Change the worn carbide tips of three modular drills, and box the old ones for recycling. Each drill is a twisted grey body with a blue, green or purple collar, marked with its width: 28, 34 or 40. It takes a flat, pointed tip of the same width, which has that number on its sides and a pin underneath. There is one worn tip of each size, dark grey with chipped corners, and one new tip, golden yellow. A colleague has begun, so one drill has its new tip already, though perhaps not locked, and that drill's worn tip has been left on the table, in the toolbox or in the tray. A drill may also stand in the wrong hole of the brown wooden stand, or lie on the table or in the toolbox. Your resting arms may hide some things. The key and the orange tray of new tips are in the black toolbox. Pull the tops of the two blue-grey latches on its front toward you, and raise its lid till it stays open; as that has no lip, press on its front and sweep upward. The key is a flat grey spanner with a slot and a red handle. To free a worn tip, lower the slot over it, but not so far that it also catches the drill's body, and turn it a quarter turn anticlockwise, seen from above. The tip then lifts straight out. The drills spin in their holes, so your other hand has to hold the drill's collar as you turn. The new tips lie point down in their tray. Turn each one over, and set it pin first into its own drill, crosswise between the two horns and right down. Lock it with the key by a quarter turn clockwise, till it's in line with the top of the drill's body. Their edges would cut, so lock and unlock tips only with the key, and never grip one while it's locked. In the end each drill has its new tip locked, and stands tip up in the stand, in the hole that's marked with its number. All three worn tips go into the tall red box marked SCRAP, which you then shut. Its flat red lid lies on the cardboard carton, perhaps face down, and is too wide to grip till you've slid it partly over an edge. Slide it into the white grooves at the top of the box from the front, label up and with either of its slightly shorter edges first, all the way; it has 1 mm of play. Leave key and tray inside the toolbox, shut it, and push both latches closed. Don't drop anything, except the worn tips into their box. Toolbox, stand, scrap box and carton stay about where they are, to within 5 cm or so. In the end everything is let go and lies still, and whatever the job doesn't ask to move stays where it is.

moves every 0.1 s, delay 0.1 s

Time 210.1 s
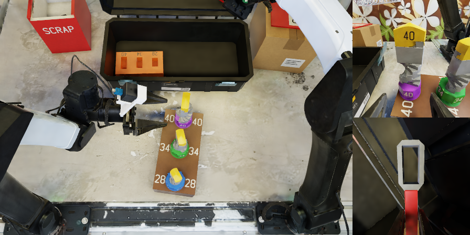C569 R538637387483583553546459579016 L497649311599511498498498400057

R457563418460453498490
R456559419461454500490
R455560423463455501490
R455562428465457503490
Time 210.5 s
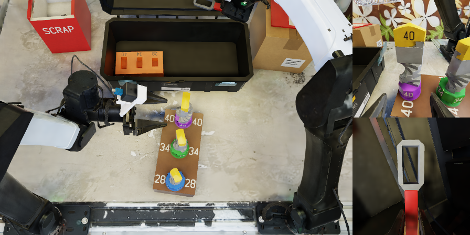C569 R536640383484589543530463588016 L497649311599511498498498400057

R456571431466459504490
R457579432466462505490
R458585432466463505490
R459590431466464506490
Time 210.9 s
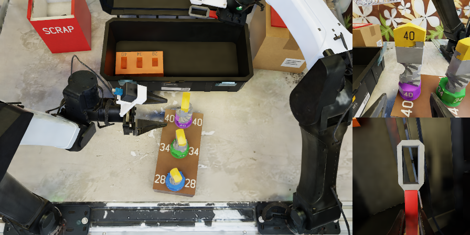C569 R534645381484591538518465592016 L497649311599511498498498400057

R460588433467466507490
R462585434468468508490
R500500500500500500490
R500500500500500500490
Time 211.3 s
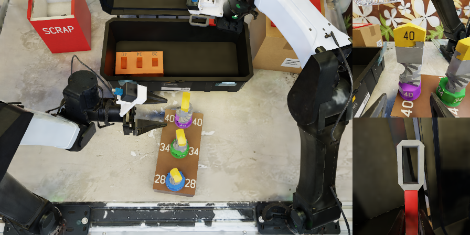C569 R535652381489592538517464592016 L497649311599511498498498400057

R500501497
R500502498498497501490
R500503500498494501490
R500502500499493501490
